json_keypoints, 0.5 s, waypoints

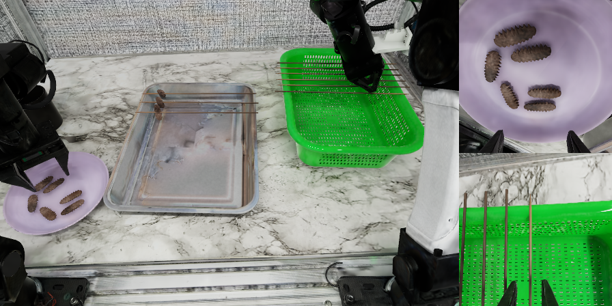R 399 -333 131, 3 -55 -84, -99 8 -9, 19. L 189 305 86, -6 0 -100, 64 -77 -4, 54. Camera -124 -39 500, 66 2 -75, 0 -100 -2
{"right": {"points": [395.6, -266.8, 231.6, 418.8, -334.1, 133.1, 379.9, -330.9, 129.6]}, "left": {"points": [195.5, 304.6, 205.7, 212.3, 276.6, 84.5, 165.0, 333.3, 87.4]}}

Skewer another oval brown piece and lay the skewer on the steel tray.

{"right": {"points": [395.6, -266.7, 231.6, 418.4, -333.9, 133.0, 380.3, -330.8, 129.5]}, "left": {"points": [193.1, 297.7, 153.7, 215.6, 268.9, 33.6, 167.9, 324.9, 33.8]}}
